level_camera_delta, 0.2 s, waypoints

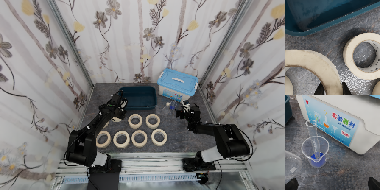R 325 805 516, -13 46 88, 98 -8 19, 95. L -150 777 445, 16 91 38, 93 -1 -36, 23. Camera 903, 0 77 63, 100 0 0

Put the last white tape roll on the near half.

R500500500 L500551485509502498477
